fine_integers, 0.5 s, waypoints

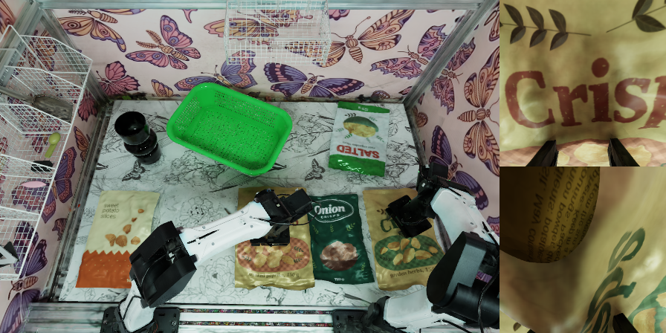R 261 -407 48, -3 2 -100, -89 -45 1, 45. L 215 -33 58, 0 -2 -100, 0 -100 2, 42. Camera 19 14 897, 45 1 -89, 1 -100 0
26055,-40688,4796,-26731,16443,496,4468,21501,-3346,5829,31223,-48,78,4244

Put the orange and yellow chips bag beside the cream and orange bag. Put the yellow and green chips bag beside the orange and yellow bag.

26407,-40718,6165,-26643,16462,274,4380,21242,-2591,6893,31373,34,-64,4142
